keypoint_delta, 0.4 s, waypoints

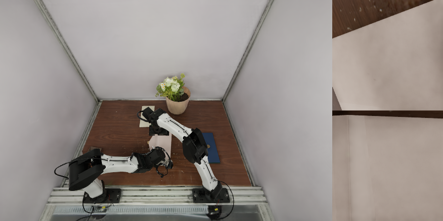R -45 799 451, 8 98 16, 100 -7 -3, 80. L -49 856 337, 29 73 62, -35 68 -64, 23. Camera 903, 0 77 63, 100 1 0

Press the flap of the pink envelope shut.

R453522483505505492514496489 L528497490525493499524482501
